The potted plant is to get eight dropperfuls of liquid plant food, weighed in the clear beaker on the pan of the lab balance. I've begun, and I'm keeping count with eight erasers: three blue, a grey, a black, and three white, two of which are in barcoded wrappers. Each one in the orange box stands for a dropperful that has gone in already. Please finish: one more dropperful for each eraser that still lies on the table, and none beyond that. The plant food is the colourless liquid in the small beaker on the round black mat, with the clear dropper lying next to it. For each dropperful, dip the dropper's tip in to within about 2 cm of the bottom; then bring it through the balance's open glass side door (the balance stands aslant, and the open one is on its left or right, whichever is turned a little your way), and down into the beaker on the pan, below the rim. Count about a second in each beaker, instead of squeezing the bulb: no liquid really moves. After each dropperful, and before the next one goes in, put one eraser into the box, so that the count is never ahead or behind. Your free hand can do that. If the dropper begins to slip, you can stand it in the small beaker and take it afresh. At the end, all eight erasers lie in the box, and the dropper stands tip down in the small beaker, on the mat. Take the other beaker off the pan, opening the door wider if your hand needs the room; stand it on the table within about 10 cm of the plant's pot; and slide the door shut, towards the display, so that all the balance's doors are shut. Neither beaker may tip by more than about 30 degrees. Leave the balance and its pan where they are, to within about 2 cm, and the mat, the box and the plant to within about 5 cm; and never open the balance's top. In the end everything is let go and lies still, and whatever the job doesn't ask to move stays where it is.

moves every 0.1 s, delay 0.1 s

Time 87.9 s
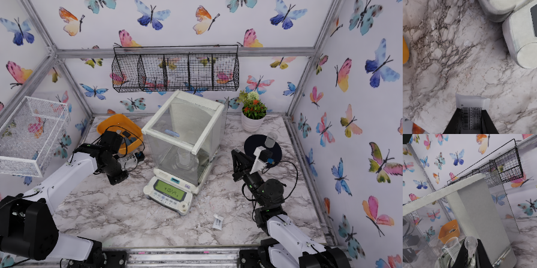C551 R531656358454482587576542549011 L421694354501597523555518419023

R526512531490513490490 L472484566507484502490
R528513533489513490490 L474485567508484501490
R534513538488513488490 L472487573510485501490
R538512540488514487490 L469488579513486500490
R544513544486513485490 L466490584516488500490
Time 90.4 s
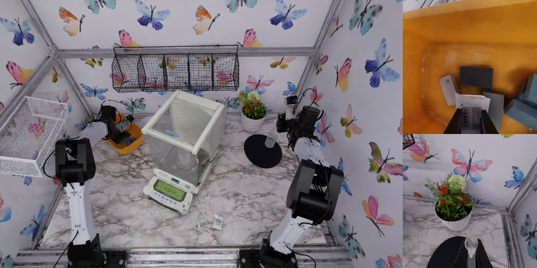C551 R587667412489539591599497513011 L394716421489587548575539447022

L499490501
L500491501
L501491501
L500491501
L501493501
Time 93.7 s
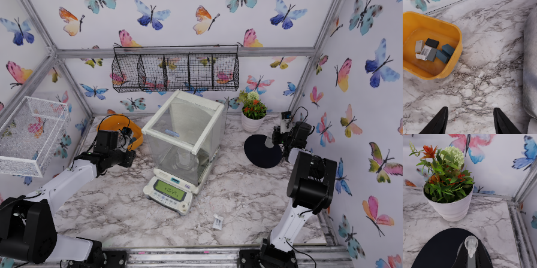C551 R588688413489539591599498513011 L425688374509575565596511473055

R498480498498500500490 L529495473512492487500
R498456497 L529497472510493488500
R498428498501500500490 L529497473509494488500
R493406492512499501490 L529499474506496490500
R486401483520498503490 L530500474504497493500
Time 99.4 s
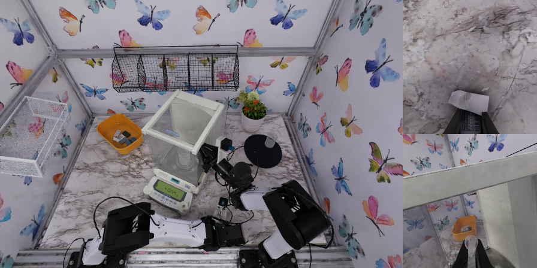C551 R499657366431477569564524573011 L519721316518582555595500470023

R500509505498502498490 L499507499498500501491
R500508504 L499507499
R500507504 L499506499
R500505503 L499506499
R500503502 L499506499
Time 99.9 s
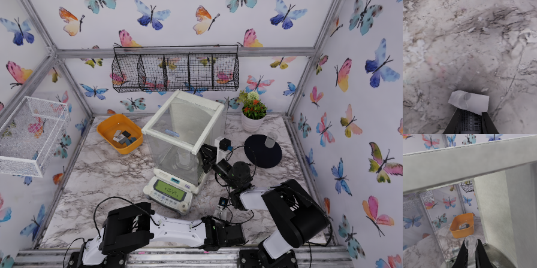C551 R499660367432480570566524571011 L519721316518582555595499470023

L499507499
L499506499
R506489496502499505490 L499507499
R512479493505499509490 L499507499
R520472488506498512490 L499506499
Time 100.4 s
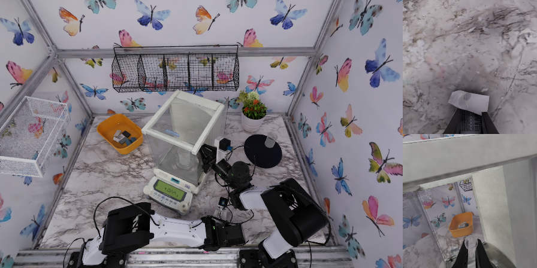C551 R499660367432480571566525571011 L519721316518582555595499470023

R525468482507497514490 L499507499
R532475473507495510490 L498507499
R534481466507492506490 L499507499
R535489461506491501490 L497494499
R533494459504490498490 L496482499
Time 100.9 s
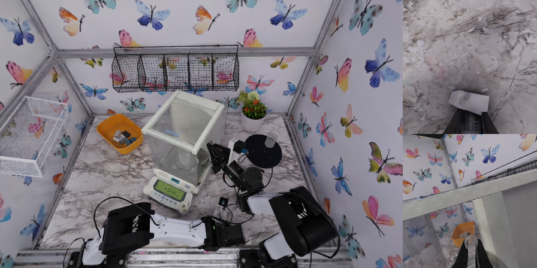C551 R510653362434469569564527572011 L519721316518581555595499470023

R529497463504491495490 L496473500498499500490
R526501468503493493490 L495464501499498499490
R523506481501496491490 L484455506500494492490
R522509489500499490490 L475446512501489485490
R523509500500503490490 L459436520502483476490
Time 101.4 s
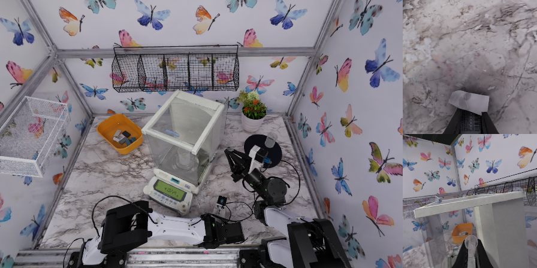C551 R524648353432466565564515575011 L515719316515584552596501472023

R524509508501507490490 L453431525503478469490
R526506516502510489490 L447433526504476466490
R528501522504512489490 L445435525504476465490
R535499531505516488490 L444438525505476466490
R541501537504519487490 L442440525505477468490
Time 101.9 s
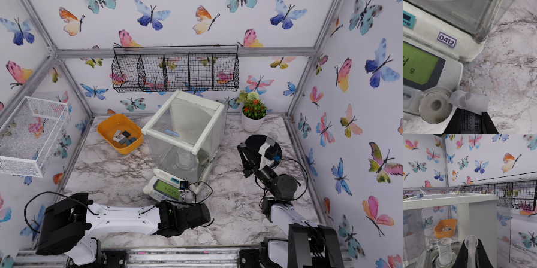C551 R535648359438471572575504566011 L491703325523578558596474498023

R548504542502522485490 L440444526505479473490
R553504545501524485490 L438448525504482478490
R559510547498524485490 L441457526503487487490
R563517548494524485490 L444467524502493496490
R566528547488522486490 L451480526499500507490
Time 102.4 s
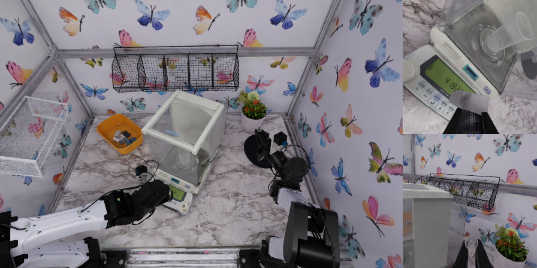C551 R554648376455477586589487543011 L465685337526569568583448522023

R567535545483520487490 L456489528497507515490
R561544540479515491490 L462492533494513519490
R555551535476510495490 L468489538493518519490
R540549524480506498490 L472491540492522518490
R528543516484503500490 L473493540492524517490
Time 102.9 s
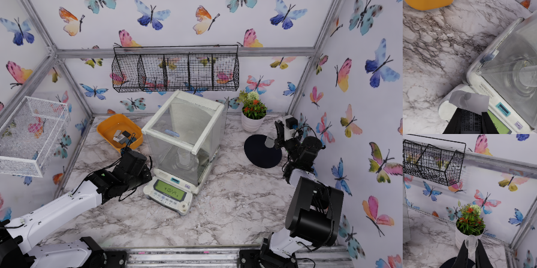C551 R579659394474499596595480526011 L445686353511580559591467526023

R515534508489501500490 L473495538492526514490
R510525507494500500490 L472494538493527512490
R508521506 L469493540494528509490
R507519506 L466493542494529508490
R506516505 L462492547497530509490
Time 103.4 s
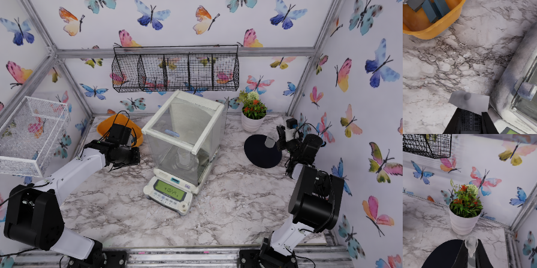C551 R584672399476512596595484526011 L429691372510590542599485509023

R506512504 L459492551499532510490
R505508504503500499490 L461491556503532514490
R504507503503500499490 L463490561506532518490
R504506503503500499490 L465490561508530521490
R504506503503500499490 L463491561509527522490
